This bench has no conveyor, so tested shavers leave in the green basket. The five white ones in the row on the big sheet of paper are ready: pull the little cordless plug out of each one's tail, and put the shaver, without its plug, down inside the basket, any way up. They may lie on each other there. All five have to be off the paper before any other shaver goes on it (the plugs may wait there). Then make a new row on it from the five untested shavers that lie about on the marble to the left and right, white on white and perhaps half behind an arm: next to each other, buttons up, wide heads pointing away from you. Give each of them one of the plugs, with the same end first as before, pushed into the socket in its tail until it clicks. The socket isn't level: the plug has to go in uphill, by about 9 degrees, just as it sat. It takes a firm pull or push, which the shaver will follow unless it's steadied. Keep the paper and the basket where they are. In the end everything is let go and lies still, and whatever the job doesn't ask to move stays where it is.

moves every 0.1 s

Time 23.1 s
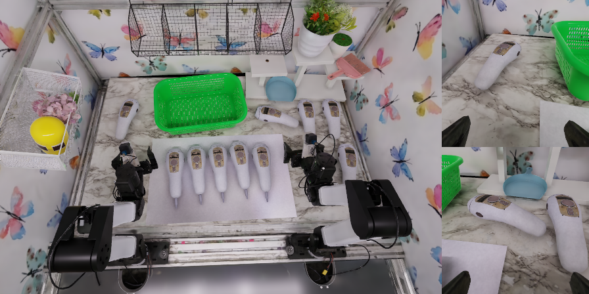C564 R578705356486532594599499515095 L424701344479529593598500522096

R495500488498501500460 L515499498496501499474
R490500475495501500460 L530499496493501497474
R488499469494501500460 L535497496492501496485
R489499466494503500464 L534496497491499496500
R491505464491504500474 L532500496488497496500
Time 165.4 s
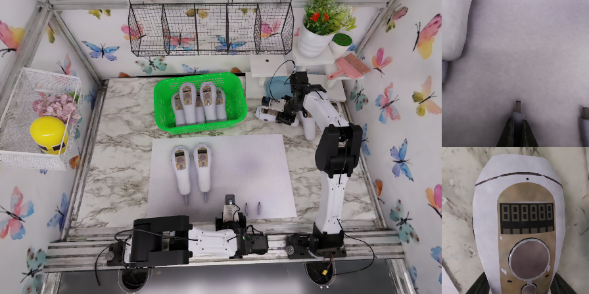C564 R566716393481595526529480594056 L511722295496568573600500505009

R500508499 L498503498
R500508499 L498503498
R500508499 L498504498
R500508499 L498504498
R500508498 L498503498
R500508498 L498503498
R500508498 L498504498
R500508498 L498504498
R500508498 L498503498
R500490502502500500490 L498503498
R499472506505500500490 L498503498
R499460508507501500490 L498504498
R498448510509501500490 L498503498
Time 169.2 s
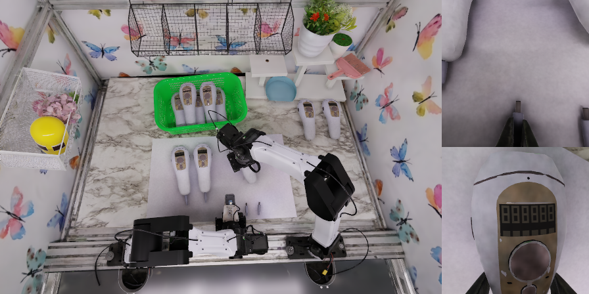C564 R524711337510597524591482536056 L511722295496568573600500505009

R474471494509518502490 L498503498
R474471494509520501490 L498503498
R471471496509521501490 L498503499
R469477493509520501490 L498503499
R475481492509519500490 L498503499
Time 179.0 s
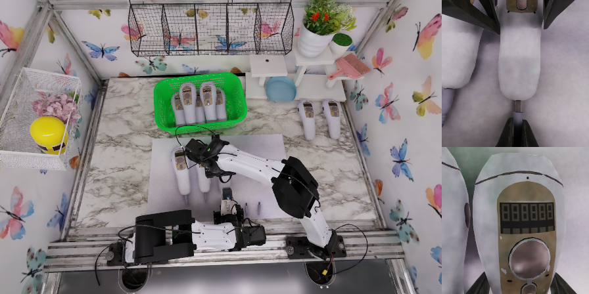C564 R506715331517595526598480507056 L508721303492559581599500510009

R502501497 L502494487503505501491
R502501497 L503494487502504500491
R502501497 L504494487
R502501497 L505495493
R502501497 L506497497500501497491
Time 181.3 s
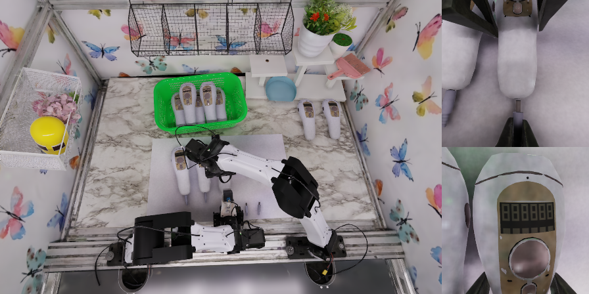C564 R506715331517595526598480507056 L508720302494556583600501507009

R502501498
R502501497
R502501497 L499502500
R502501497 L499502500
R502501497
R502501497
R502501497
R502501497
R502501497
R502501497 L499501500
R502501497 L500502499498501501491
R502501498 L499502501
R502501497 L498501502499500501491
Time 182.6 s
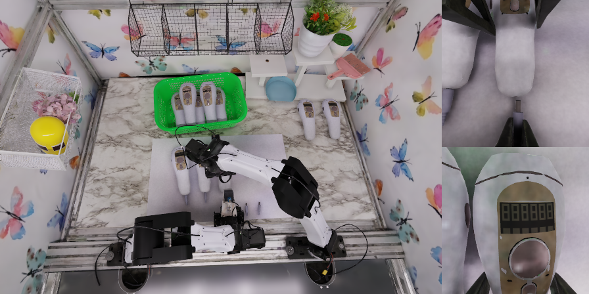C564 R506715331517595526598480507056 L509720302494557582600502506009

R502501497 L497500505
R502501497 L496500506500498500491
R502501497 L496500506
R502501497 L496500505
R502501497 L496501504499498500491
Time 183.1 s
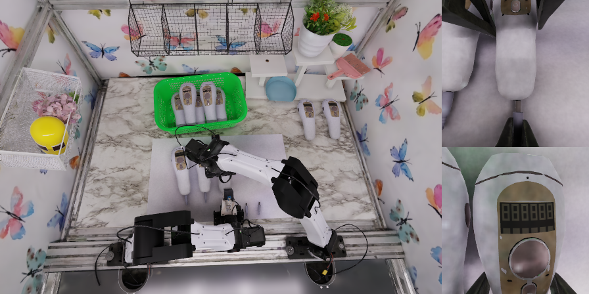C564 R506715331517595526598480507056 L509720303493558581600502506009

R502501497 L496501504
R502501497 L496502505499497500491
R502501497 L495502505499497500491
R502501497 L496501505
R502501497 L496501505
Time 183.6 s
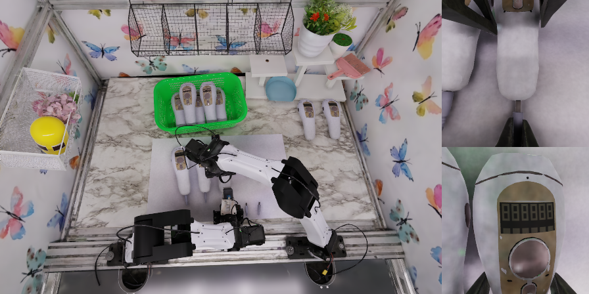C564 R506715331517595526598480507056 L508721303493559580600502507009

R502501497 L496500504
R502501497 L497500504
R502501497 L497500504
R502501497 L497500503
R502501497 L498500502
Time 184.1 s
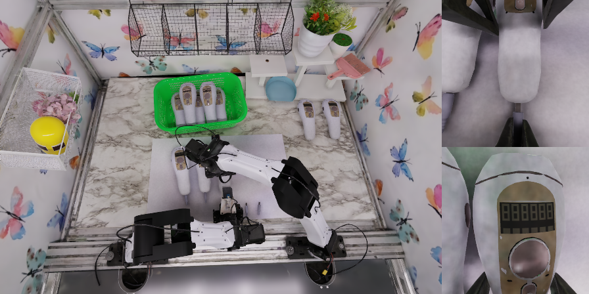C564 R506715331517595526598480507056 L508721304492559580600502508009

R502501497 L498500502
R502501497 L498500502
R502501497 L498500501
R502501497 L498500501
R502501497 L498500500
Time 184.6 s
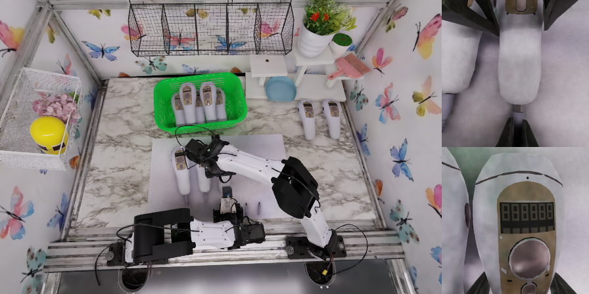C564 R506715331517595526598480507056 L508721304492559580600501509009

R502501497 L498500500
R502501497 L498500500
R502501498 L498500500
R502501497 L498500500
R502501497 L498500500
R502501493497501500490 L497499506502500501491
R502501489495501500490 L496498511503499501491
R502501486494501500490 L495497515504499501491
R502501484493501500490 L495496517505499500491
R503501482493502499490 L495495519506499500491
R503501480492502499490 L494495517506499500491
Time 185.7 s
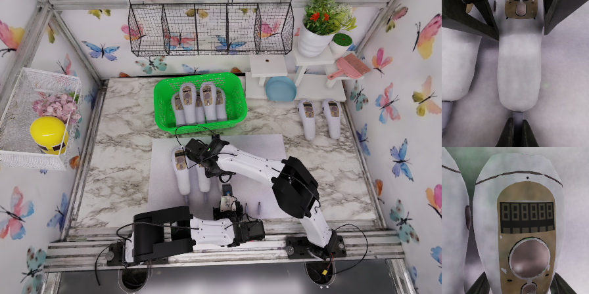C564 R506715332517595527598481507056 L508721306491558581600502509009

R503501479491501499490 L495495516506498500491
R503501478491501499490 L495495516506498499491
R503501478491501499490 L495495515506497498491
R503501478491501499490 L495495515506497498491
R503501477491501499490 L495495515505497498491
R503501477491501499490 L495495515505497498491
R503501481492501499490 L497496512505498498491
R503501485493500499490 L497497510504498498491
R502501488495500499490 L498497508504499497491
R502501488495500499490 L498498508504499497491
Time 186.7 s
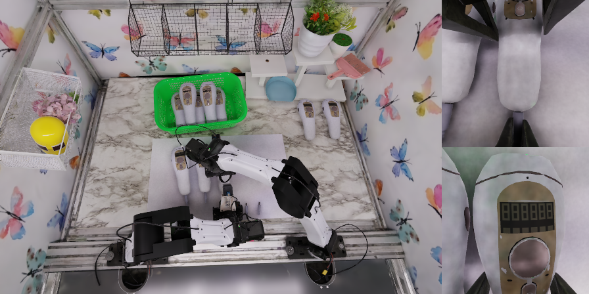C564 R506715332517595527598481506056 L508721306491558581600504508009

R502501491496500499490 L499498506503499497491
R502501494497500499490 L500499504502500498491
R502500496 L501500502
R502500496 L501500502
R502501496 L501499502
R502500496 L501499502
R502500496 L501499502
R501500496 L501500502
R501500495 L501500502
R501500495 L500500502
R502500496 L501500502
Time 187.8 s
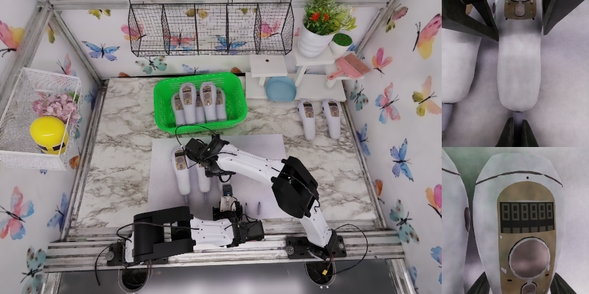C564 R506715332517595527598480506056 L507721306492557582600503508009

R502500496 L501499502
R502500496 L501499502
R501500495
R501500496
R501500496
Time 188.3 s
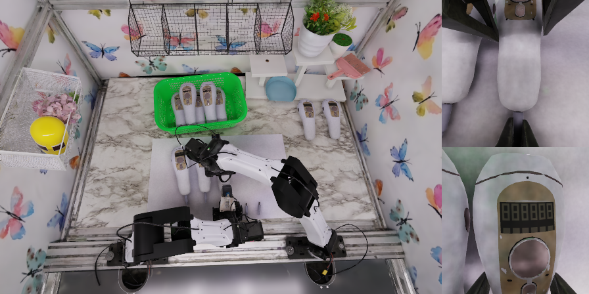C564 R506715332517595526598480506056 L507721306492557582600502508009

R502497498498499500515 L500499498500500500521
R502493500499499500515 L500498495500500500521
R499483500499499500514 L501492489500500500517
R494466510505499500500 L502488481
R491452518511499503500 L508487476496502500500
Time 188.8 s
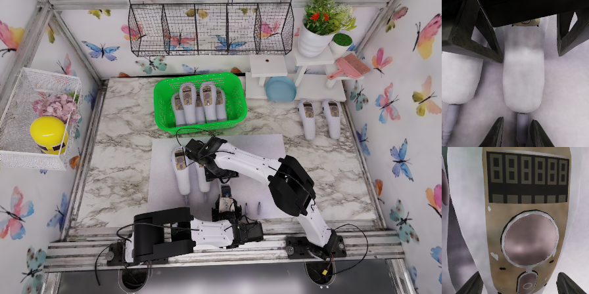C564 R507715327520597513597479508069 L507719305491554584600502509029

R493446522513500505500 L517485473494503499500
R506454524513500505500 L528489473491504498492
R515457528514500506500 L535495471488505499492
R514459530515500507500 L530503473487505501495
R522459536517500508500 L529511471486506503500
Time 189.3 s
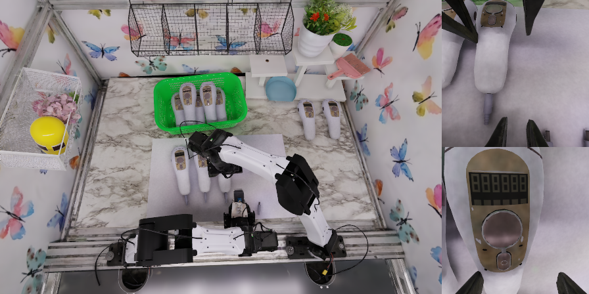C564 R510710328520597510597479508069 L518714300497556583600497505022

R526462540518499509500 L528513470485507504500
R532465543518499509500 L534511468484508504500
R535468547519500508500 L525509473486506503500
R533470549520499508500 L513508478489505504500
R531470548520498508500 L502508483491504505500
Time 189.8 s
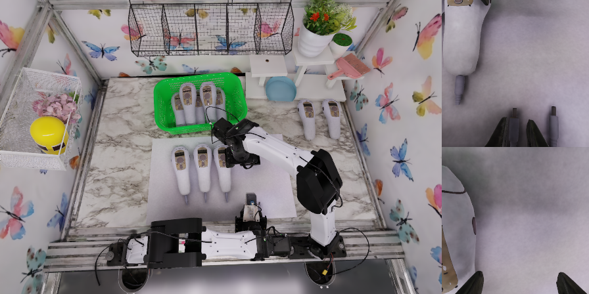C564 R526708336516598509599484505069 L528715295501563578600497501022

R518469542520497507500 L500508485492503505500
R519468543521498506500 L501507485492503504500
R524469544520498506500 L502507485493503504500
R532470545520498505500 L503506487494503503500
R526469543520499504500 L502504491495502502500
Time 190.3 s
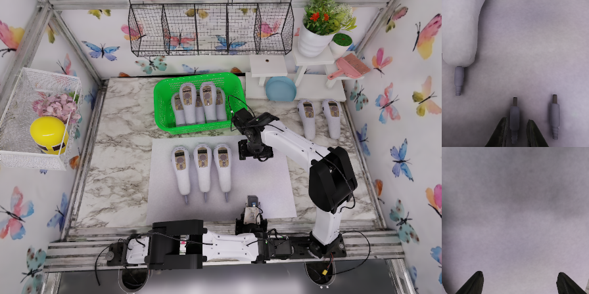C564 R538709344511599510599489503069 L528717292501567574600501499022

R526468543521499503500 L500502496497501501500
R526469543521498503500
R534469545520498503500
R529468542520499502500
R530468543520499501500 L501498501
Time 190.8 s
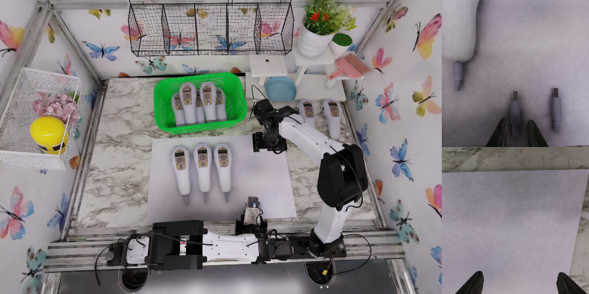C564 R549709351507599510600493502069 L528718291500569572600502498022

R531468543520498501500 L501498501
R537469545520499501500
R532469542520500499500
R533469542520499498500
R533470543520498498500
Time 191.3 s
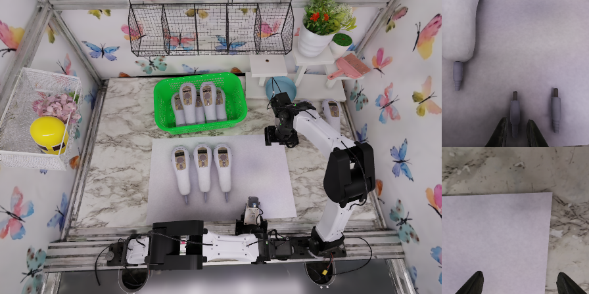C564 R560709357502599512600498502069 L528718291500569572600502498022

R540470548520499498500
R535470545520500497500
R535471547519500496500
R535474548518499496500
R541477550518499496500
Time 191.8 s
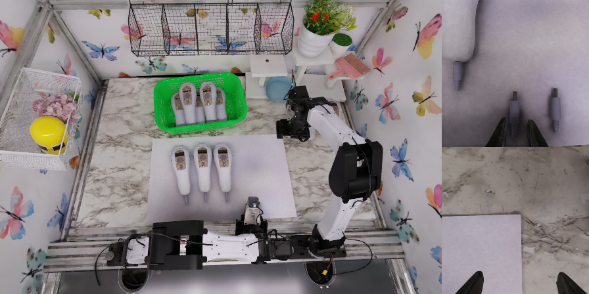C564 R570708364498599515600501501069 L528718291500569572600502498022

R537477544517500495500
R539476544517500494500
R540474546517500494500
R542474548517499494500
R539475541516500493500
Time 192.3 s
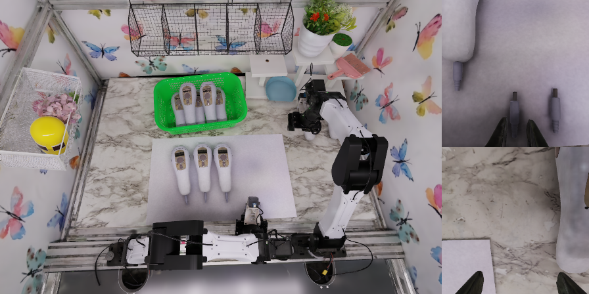C564 R581709373495598518600505500069 L528718291500569573600502498022

R537476536514500492500
R532476533514500492500
R529475534514500492500
R529475532514500492500
R529475530513501492500
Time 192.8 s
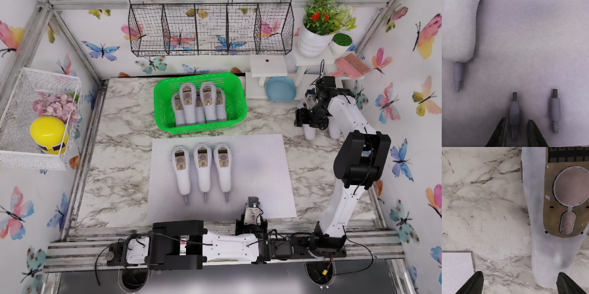C564 R590709379493598519600507500069 L528717291500569573600502498022

R526475528513501491500
R524475527513501491500
R523475526513501491500
R524475527513501491500
R525475527513501491500
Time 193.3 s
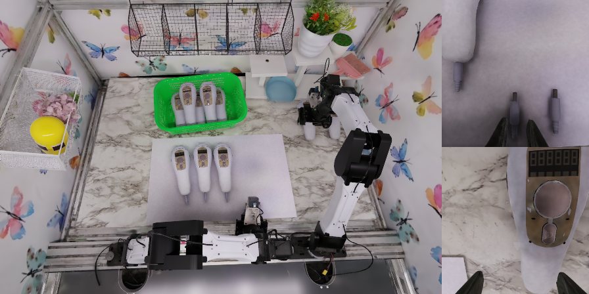C564 R593710381492598520600508500069 L528717291500569573600502498022

R523475525513501491500
R520475524513501491500
R518474522513501490500
R517474523513501490500
R517474523513501490500
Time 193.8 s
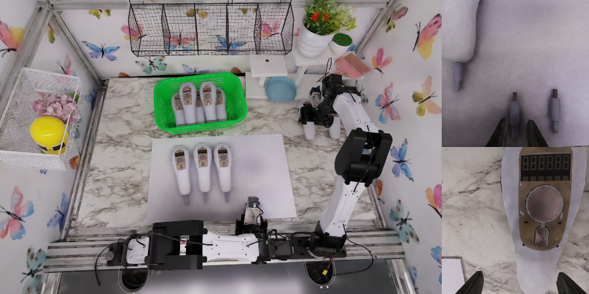C564 R594710381492598520600508500069 L528717291500569573600502498022

R517474523513502490500
R516476521512502491500
R514480517510502492500
R511483512508501494500
R507486507506501496500
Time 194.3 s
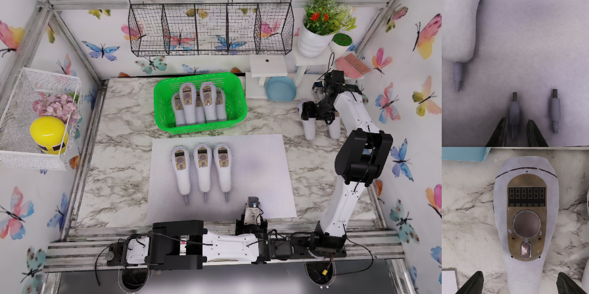C564 R597707386498596528600502500069 L528717291500569573600502498022

R504488504504501498500
R502490501
R500494500
R499498499
hold
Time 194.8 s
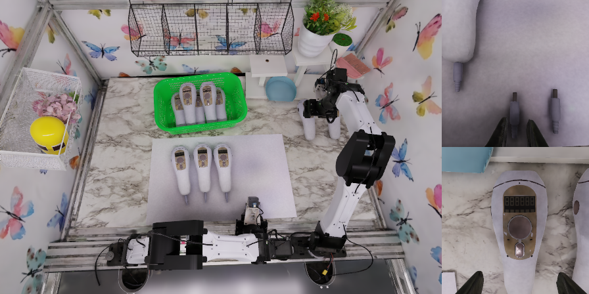C564 R598703387500595531600500500069 L528717291500569573600502498022

R499502499
R499502499
R499501499
R499501499
R499502499
R499502498
R499502498
R500502499
R500502499
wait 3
R500514501498499500500 L498505505500498500500
R501524502497499500500 L497509510
R501529502496499500500 L497511510500497500500
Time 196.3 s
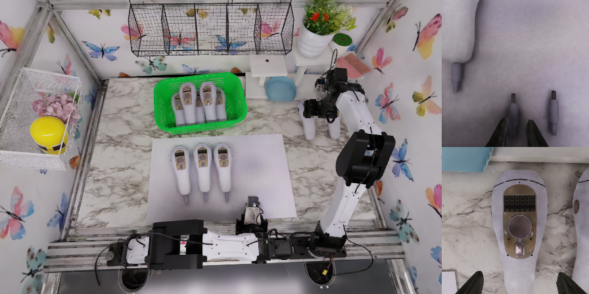C564 R598703387500595531600500499069 L529717292501568573600500499022

R501535502495499500500 L496513509
R501539500494499500500 L495515504
R500538499494499500500 L494517501500500503500
R500535498495499500500 L493518501500500504500
R500533497495499500500 L492520501500500505500
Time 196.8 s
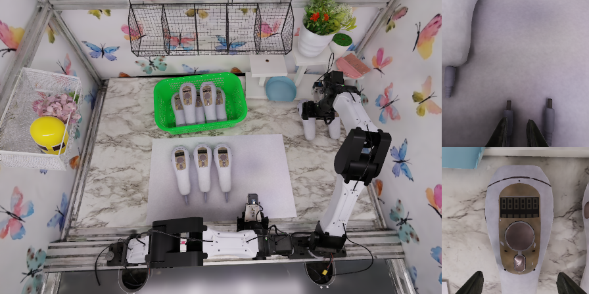C564 R598709388500596529600500499069 L530718294502568573600496501022

R500529497495499500500 L491519501500500506500
R500530497495499500500 L490518501500500506500
R500530496495499500500 L490516501500500506500
R500531496495499500500 L490515501500500506500
R500531496494499500500 L490516501500500506500
